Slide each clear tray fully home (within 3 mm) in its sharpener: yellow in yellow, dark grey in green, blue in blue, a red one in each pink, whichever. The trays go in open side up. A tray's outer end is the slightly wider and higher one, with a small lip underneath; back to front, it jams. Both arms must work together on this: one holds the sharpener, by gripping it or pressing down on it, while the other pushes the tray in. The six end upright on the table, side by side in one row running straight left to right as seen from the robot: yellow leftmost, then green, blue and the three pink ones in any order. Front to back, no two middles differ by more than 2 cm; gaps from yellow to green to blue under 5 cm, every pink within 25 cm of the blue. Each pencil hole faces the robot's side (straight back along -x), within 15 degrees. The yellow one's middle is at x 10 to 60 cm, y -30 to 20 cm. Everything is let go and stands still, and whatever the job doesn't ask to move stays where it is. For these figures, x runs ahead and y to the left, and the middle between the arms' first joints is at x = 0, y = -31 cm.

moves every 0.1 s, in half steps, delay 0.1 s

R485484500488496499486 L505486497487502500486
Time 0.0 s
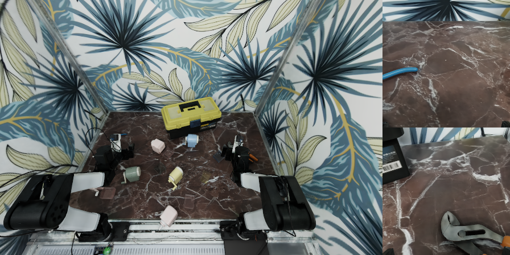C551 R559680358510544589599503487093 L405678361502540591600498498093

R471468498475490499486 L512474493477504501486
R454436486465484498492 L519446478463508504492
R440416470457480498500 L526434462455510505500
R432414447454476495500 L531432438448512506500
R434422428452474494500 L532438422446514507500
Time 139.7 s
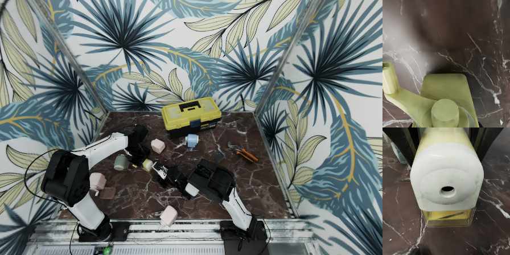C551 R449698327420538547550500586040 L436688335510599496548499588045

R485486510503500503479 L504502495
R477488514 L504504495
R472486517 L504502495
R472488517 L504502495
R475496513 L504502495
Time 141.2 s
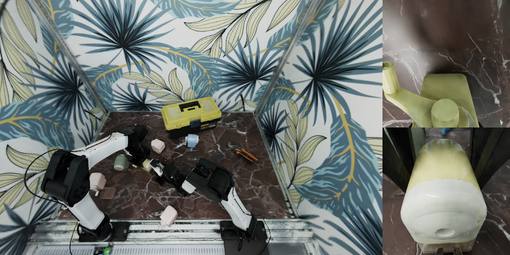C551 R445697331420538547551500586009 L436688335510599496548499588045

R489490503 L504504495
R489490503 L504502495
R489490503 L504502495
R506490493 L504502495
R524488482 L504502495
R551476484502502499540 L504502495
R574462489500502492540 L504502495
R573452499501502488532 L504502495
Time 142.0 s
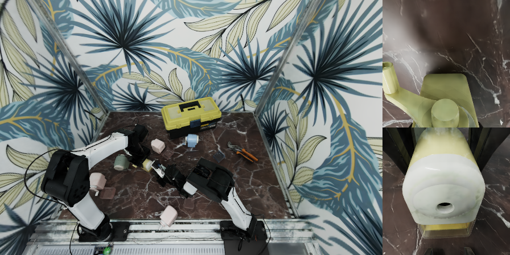C551 R448698329421539547551500586037 L436688335510599496548499588045

R577454508500502485512 L504498493
R587476509498500479506 L503492490
R600498500491500472500 L501488488496500501490
R579506492490496476500 L501488488
R577506494492496479500 L501480488
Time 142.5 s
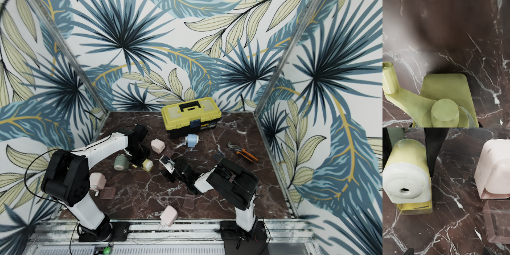C551 R463689332427545551555494583059 L436688335510599496548499588045

R581508495492498479500 L501472488
R596508499490500476500 L501464490
R578504498493500481500 L502464494
R576504496491498483500 L498448506502506501490
R581514493487498481500 L496430520507512498490
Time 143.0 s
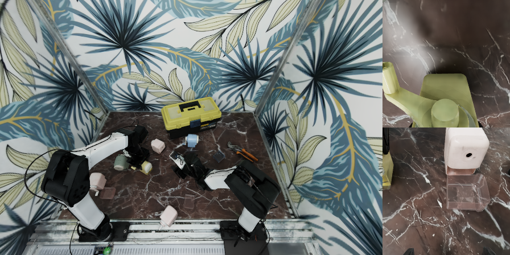C551 R478688336435554553558490581059 L435688331508599490548505588045

R593516494485498479500 L492416527509516498490
R575512493488498484500 L491428522507514498490
R573514486486498483517 L478426512504520499490
R578518483484496485517 L465420506502526499490
R591516487482498484509 L457408506502532501490
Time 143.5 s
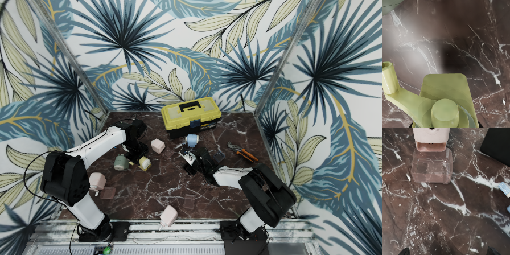C551 R492688340443562553560488579071 L434678334508599489556504583045

R574514489485498487500 L467420507504528499490
R568512481483498489500 L462426508506530500490
R569510479483496489500 L455430510508532500490
R582502485482498490500 L446424520512534501490
R564496490485498494500 L457434519512528501490
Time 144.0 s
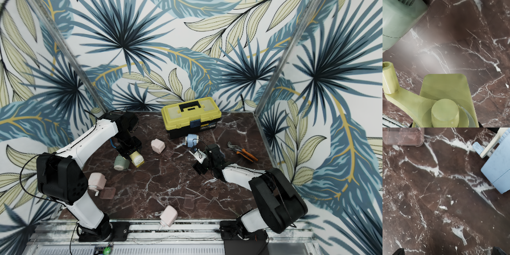C551 R508690341451572550562489577076 L427668335508599488569504572045

R558492486485498495500 L458444517512528501490
R562490481482498497500 L454452514512530501490
R577490481480500498500 L444450521514532502490
R560490482485498500500 L456452520516526503490
R555488477485498502500 L456456520516528503490
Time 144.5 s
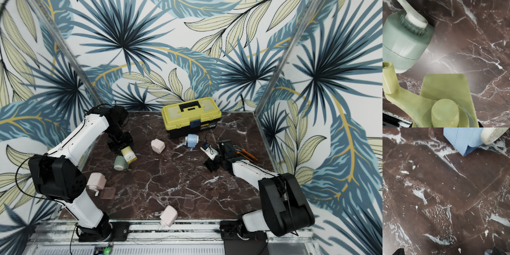C551 R525689344459578546567492574076 L419662338507599489579501561045

R558486473482498503500 L453462517515532505490
R569478477482500505500 L444462521515534505490
R552478480486500504500 L453464519515526505490
R543476481489502507500 L450466521515528505490
R546474486493504508500 L445468517515534505490
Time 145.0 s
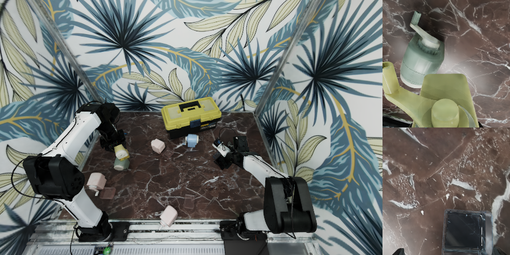C551 R539687344463583543571496570076 L411660340505599491588500547045

R549470496497508510500 L442468518515532505490
R535474496500506508500 L428468518515538506490
R504482487498498508500 L422470517515546506490
R487488481498494508500 L412474514514550508490
R486488483498494508500 L407478510512552508490
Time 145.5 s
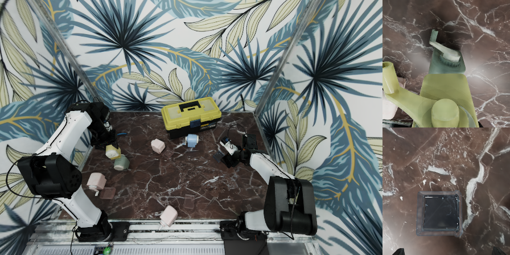C551 R548685345466583544576497565076 L399660340504600491596499529045

R485486487500494508500 L413494512510550507490
R487486488500494508500 L417508513508546507490
R488486490500494506500 L435526516508534507490
R493490494 L449540518508524507490
R495496496 L465548521508516507490
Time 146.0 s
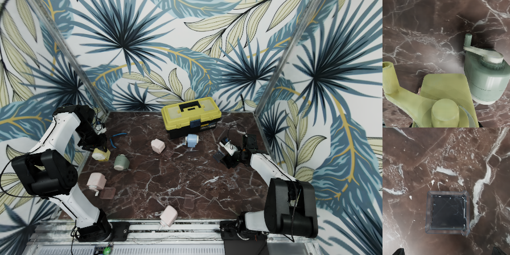C551 R547684343462582542574500567076 L385665339502599488600499506045

L472546525511510505490
L476542526515506506490
L476536524515504506490
L483532516513502506490
L485528510511502505490
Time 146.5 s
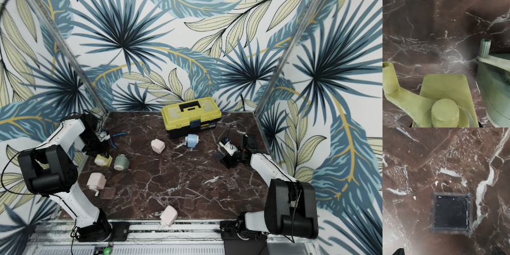C551 R546683343461582542574501568076 L383678338502599484600498501045

L486512512510500507490
L484506520512500508490
L481502528517500507490
L484506525515500506490
L485508523513500506490
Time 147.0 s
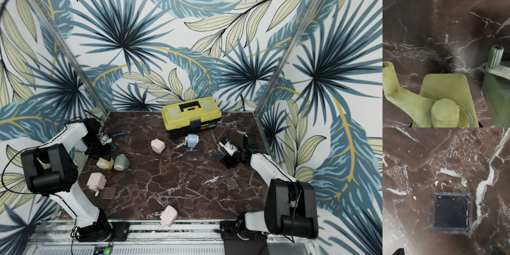C551 R546683343461582542574501568076 L383684337502599484600498500045

L485504523513498506490
L485502523513498506490
L485498523513498506490
L485498523513498506490
L486496521513498506490
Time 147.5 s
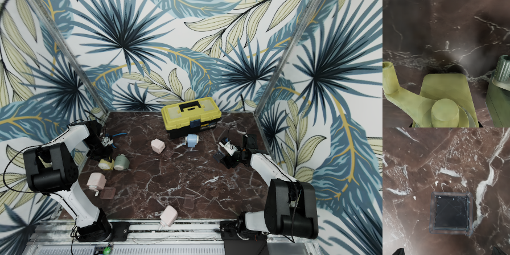C551 R546683343461582542574501568076 L383687337502599484600498500045

L486496521511498505490
L486494519511498505490
L486496519511498505490
L486500519511498505490
L486502519511498505490
L486502519511498505490
L486502519511498505490
L486502519511498505490
L486502519511498505490
L486502519511498505490
L486500519511498505490
L486502519511498505490
L486502519511498505490
L486496519511498505490
L486490519511498505490
L486486519511498505490
L486482519511498505490
L486482519511498505490
L486482519511498505490
L486482519511498505490
L486482519511498505490
L486482519511498505490
L486482519511498505490
L486482519511498505490
L486482519511498505490
L486484519511498505490
L486486521511498505490
L486490519511498505490
L486492519511500505490
L486494519511500505490
L486496519511500505490
L486498519511500505490
L488498519511500505490
L488498519511500505490
L489498517511500505490
L489498517511500505490
L489498516509500505490
L489498516509500505490
L490498512507500504490
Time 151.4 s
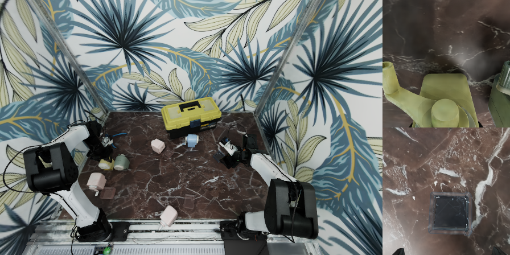C551 R546683343461582542574500567076 L382688338502599486600498500045

L493496510507500504490
L496496507
L499496504
L499496504
L499496502
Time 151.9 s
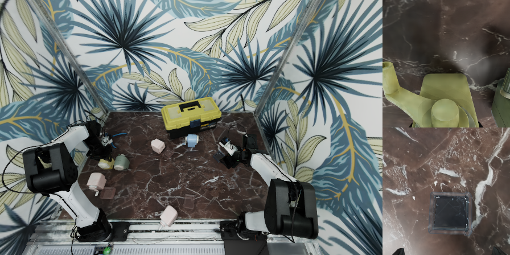C551 R546683343461582542574500567076 L381688339500599488600500500045

L499496502
hold
R494516521504506501500 L499496502500500500523
R487530542510512501500 L499494502500500500523
R478550548506512500500 L500494500500500500521
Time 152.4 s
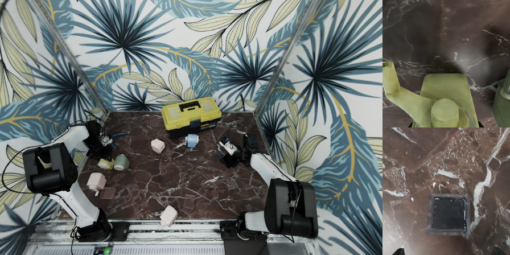C551 R546684345462581544575499567076 L381688340499599489600501500056

R471562541504510501500 L504494495
R475552534502506501500 L505484489495500496500
R480544525 L509474484493500496500
R486530519502504501500 L508460481493500496500
R486524511500502500500 L507448483493500496500
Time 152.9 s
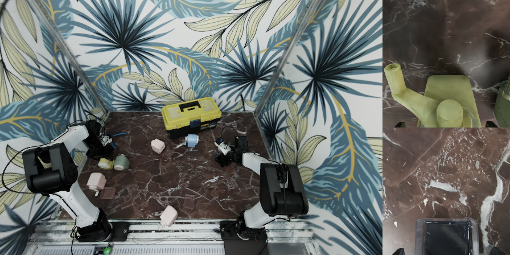C551 R542695350463582545577499564076 L380687340499599489600501500067

R490518505 L509438484493500496500
R494512500 L509434484493500496500
R496508499 L509432484493500496500
R497508497 L509430484495500496500
R497508497 L515430498501500502500
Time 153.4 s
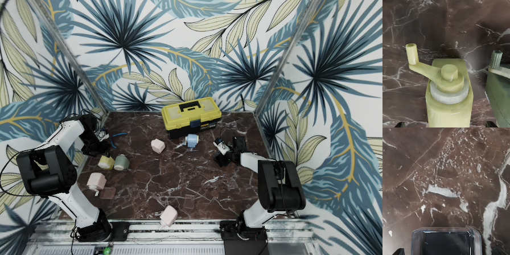C551 R541696351463581545577499564076 L380677340499599490600501500067

R495508494 L522430509508498507500
R495508496496500501460 L542438521516498515500
R497508497496500501460 L564446530522498519500
R498506499498500499460 L556464523518496516500
R498504499498500499460 L558484523521496514500
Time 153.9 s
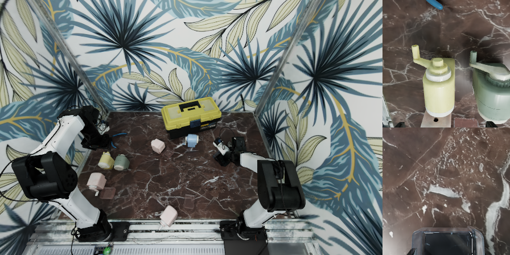C551 R540697351463581545577499564053 L387665344491600500600509498067

R499504498498500499460 L562502523521496514500
R499504498498500499460 L557510519517498513500
R501504498 L569516514520500510500
R501504498 L567520512520500510500
R501504498 L553516505517498507500
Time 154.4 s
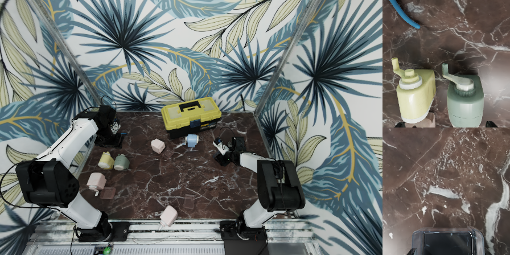C551 R540697351463581545577499564053 L400665346484598510599517497067

R493500504496508499490 L551516498513502506500
R485494510496516501490 L545520490509504505500
R470486516496532501490 L531518488505504504500
R464478523496544501490 L520510496
R455472524498550501490 L505502506
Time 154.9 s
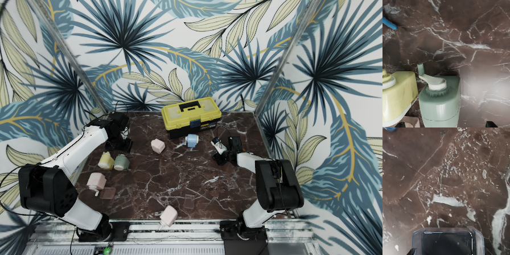C551 R536697352467582546581500558053 L409668344482597515598520494067

R452464528499550502490 L501502504
R452458528502550501490
R451452531504550501490
R451454525506552502490
R453458517504552501490
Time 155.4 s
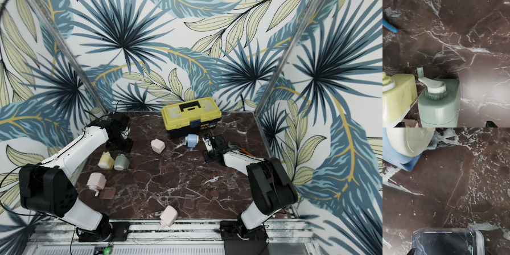C551 R522693354479584550592501539053 L409669345481597517598520495067

R455462512504552499490
R453460509504550499490
R454458507504550499490
R454458501504550499490
R455458497504550499490
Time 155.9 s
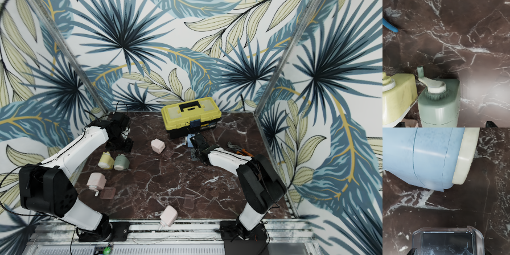C551 R508689353492585553599500516053 L409669345481597517598520495067

R455460491505550497490
R455460484505550497490
R456460481507550496490
R457462475507550496490
R459464469507550496490
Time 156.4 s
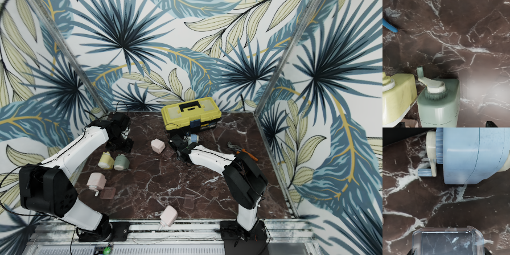C551 R493684349504584553600499493053 L409669345481597517598520495067

R458468465506550495490
R458472460506548493490
R481476472506538493490
R487482467506536493490
R484484464508536494490
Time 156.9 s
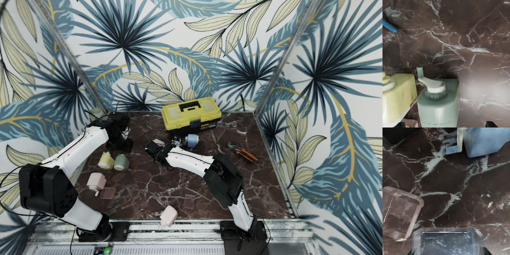C551 R478682341516584552596499472053 L409669345481597517598520495067

R484480476508528494490
R472490467507524496490
R473496463508526494490
R480492475508522494490
R476504468507520496490
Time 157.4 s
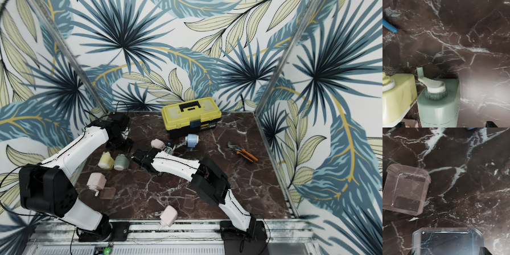C551 R469684334523584549591500459053 L409669345481597517598520495067

R479510465507518496490
R484504476507516496490
R484512476507514496490
R491512481507512496490
R492512485507510496490
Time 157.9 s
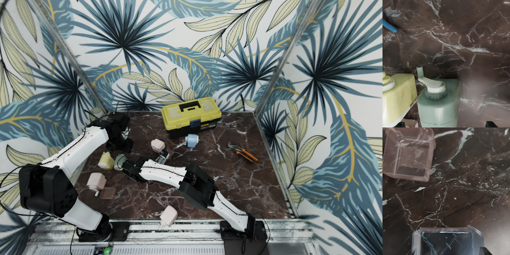C551 R461690326526584548588501452053 L409669345481597517598520495067

R493512488506506495490
R497508491506504493490
R500502494506502493490
R502496499506500493490
R508494502506500495490
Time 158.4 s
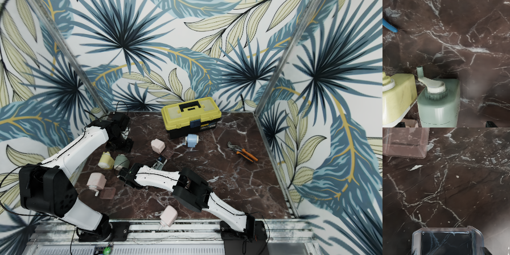C551 R458696322528583548586500449053 L409669345481597517598520495067

R508496507506500495490
R510498509506502495490
R510504509506502495490
R510510509506500495490
R510510509504500495490
R510508507504500495490
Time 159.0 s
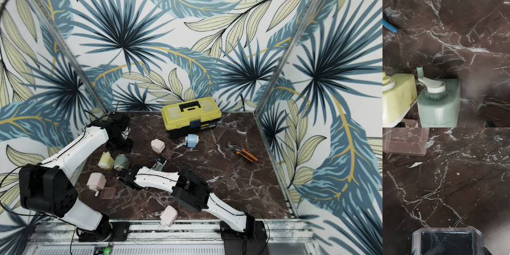C551 R458697322528583549586501450053 L409669345481597517598520495067

R508508507
R508508507
R510508507
R509508505
R509508505
R509508505
R509508505
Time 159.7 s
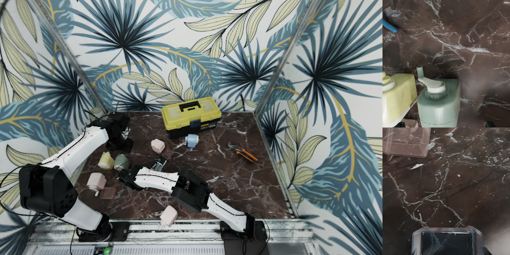C551 R458697322528582550587501450053 L409669345481597517598520495067

R508508502
R506508500
R506508500
R504506499499500498519
R505504497497500497519
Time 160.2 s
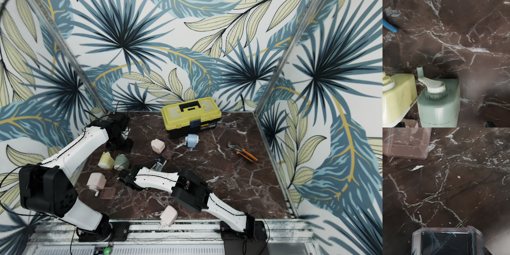C551 R458697323528581551587501450054 L409669345481597517598520495067

R499490498493490502517
R492462500489480509500
R485438500485466516500
R477422499481456522500
R475406501484452526500
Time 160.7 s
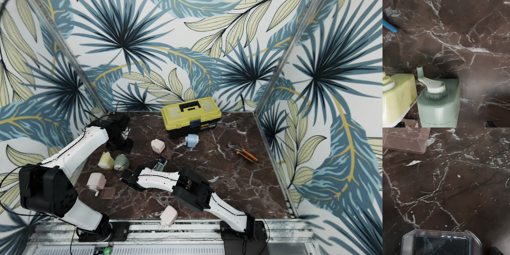C551 R460699322525583549590498457071 L409669345481597517598520495067

R469392505490452533500
R469386507496452534500
R468388509500452535500
R470394510504452535500
R472400509507452533500
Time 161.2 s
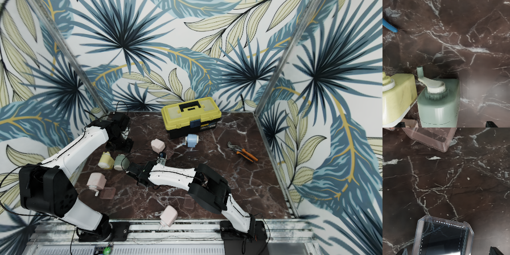C551 R460691321505590544598503482071 L409669345481597517598520495067

R472402509511452533500
R470402510513452535500
R468404509517452534500
R467404511519454535500
R466408511523456536500 L523498519508498502500
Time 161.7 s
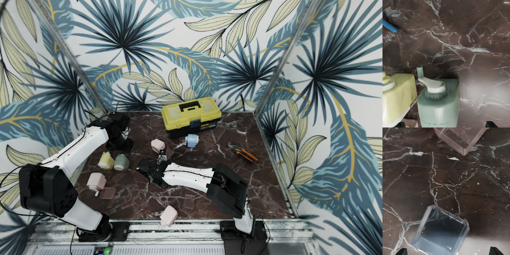C551 R462685320485589543599512508071 L409669345481597517598520495067

R466410511523458536500 L547496539516498503500
R465412513521466533500 L551494546518498503500
R462412514524470532505 L557494563524494503500
R464412514524472532505 L559494570529492502500
R469416512524470532500 L570492573530492503500
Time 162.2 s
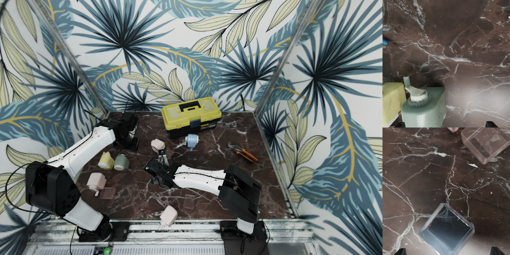C551 R461683320470585543594519529074 L418668348480595524597522493067

R471414512521476529500 L555494562525492501500
R469412514524478530500 L555492560525492499500
R467412513526476533500 L561494556526492497500
R472416510526474531500 L577494556526494497500
R471416512523480530500 L562496550522496496500
